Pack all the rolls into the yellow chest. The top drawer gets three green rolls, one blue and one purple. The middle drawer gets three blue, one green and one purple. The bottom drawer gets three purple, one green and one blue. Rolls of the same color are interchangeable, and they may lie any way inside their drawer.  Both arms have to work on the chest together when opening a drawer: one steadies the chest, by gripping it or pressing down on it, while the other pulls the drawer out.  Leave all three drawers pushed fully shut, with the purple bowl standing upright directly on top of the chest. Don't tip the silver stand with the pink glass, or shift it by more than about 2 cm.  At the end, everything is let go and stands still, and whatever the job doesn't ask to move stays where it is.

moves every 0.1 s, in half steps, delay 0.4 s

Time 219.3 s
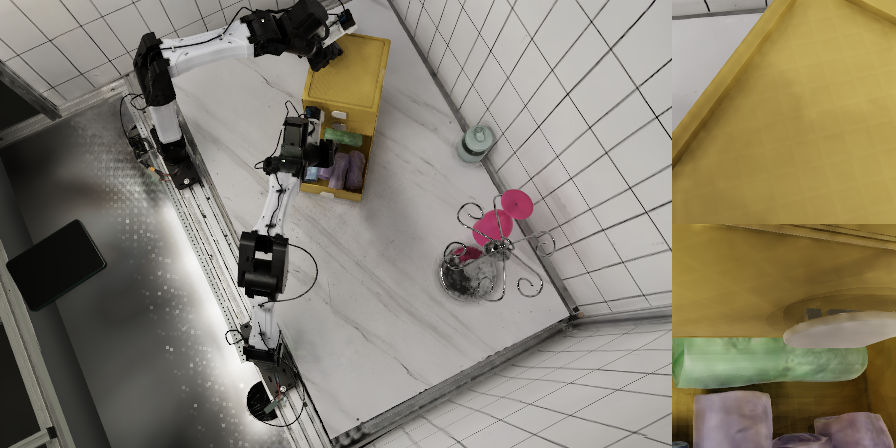C576 R496822378547573550588459476047 L503791428564572527538501408000

R478486412569486528507 L493518496498498508500
R482498439574482527500 L493518496498498508500
R494520486572478521500 L493518496498498508500
R501534516571474514500 L493518496498498508500
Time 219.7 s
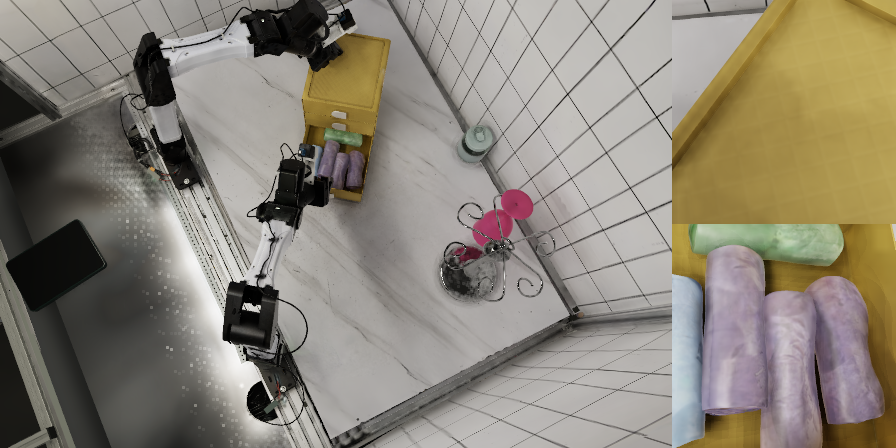C576 R491819352539571558592470475056 L503791428564572527538501408000

R508534556566474507500 L493518496498498508500
R511532575562476502500 L493518496498498508500
R506488581555480497500 L493518496498498508500
R502452575548484493500 L493518496498498508500
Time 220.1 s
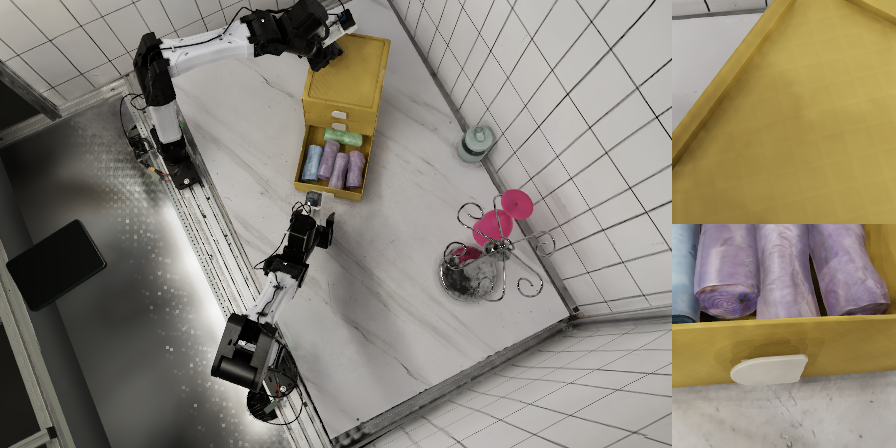C576 R491830336529561574595489472059 L503791428564572527538501408000

R499436555537488494500 L493518496498498508500
R494444538527490496500 L493518496498498508500
R490464520516492499500 L493518496498498508500
R488476514511494501500 L493518496498500508500
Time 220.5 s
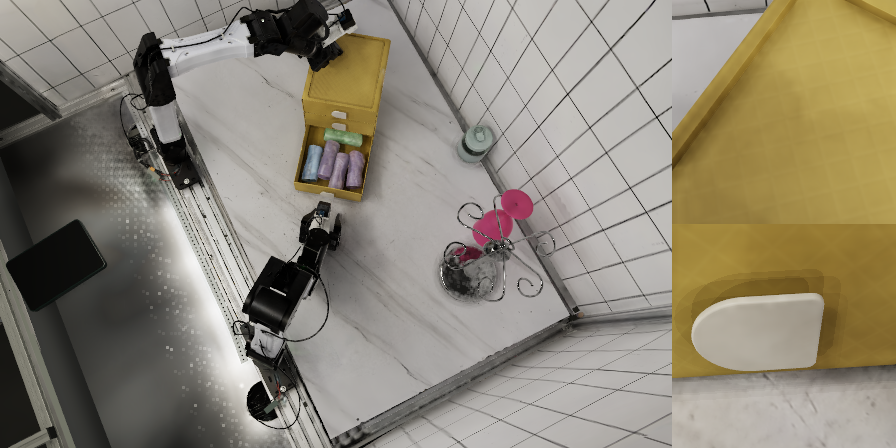C576 R494845342521549584597498476059 L503791428564572527538501408000

R489482512508494502500 L493518496498500508500
R490482511508494502500 L493518496498498508500
R493484510508496502500 L493518496498498508500
R494488508506496501500 L493518496498498508500
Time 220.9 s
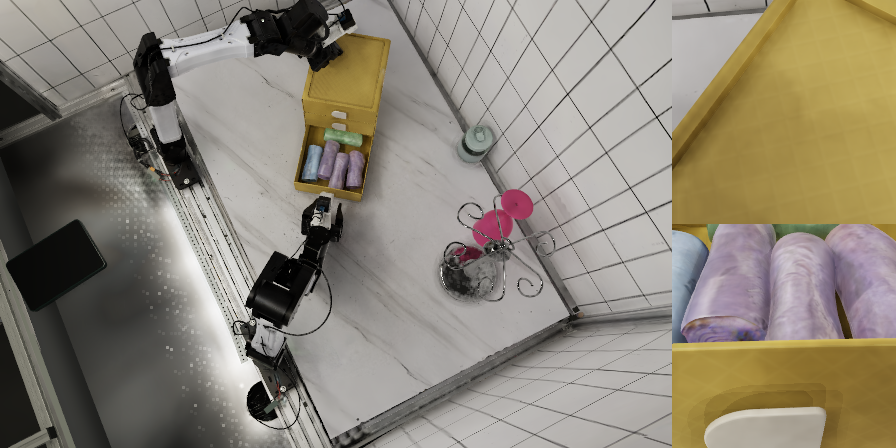C576 R495840346521540589598497478059 L503791428564572527538501408000

R497492505 L493518496498498508500
R496496503 L493518496498498508500
L493518496498498508500
L493518496498498508500
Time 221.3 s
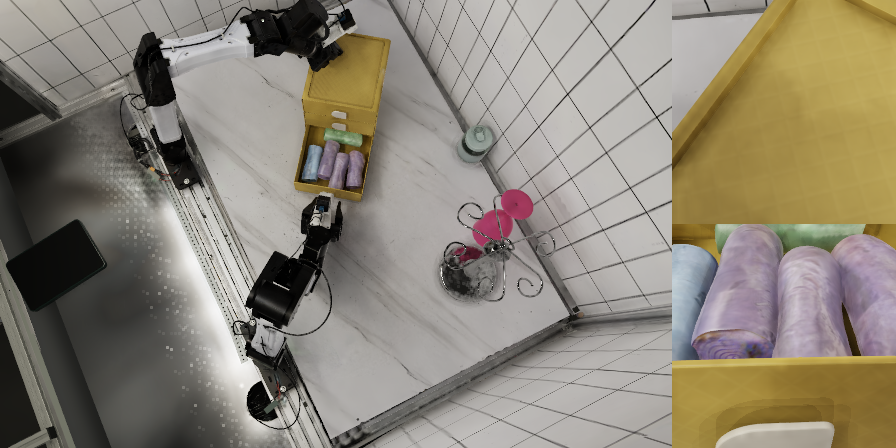C576 R495838347519538591598498480059 L503791428564572527538501408000

L493518496498498508500
R507502522 L493518496498498508500
R511502544 L493518496498498508500
R519504582 L493518496498498508500
